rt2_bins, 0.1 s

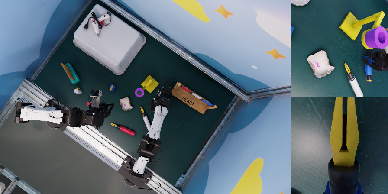R 386 -183 37, -11 4 -99, 44 -89 -9, 26. L 233 45 248, 65 -19 -74, 39 -75 54, 52. Camera 313 -144 1471, 6 4 -100, 58 -81 0

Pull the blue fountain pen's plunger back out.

0 119 136 142 140 141 101 255 124 107 130 121 120 119 111
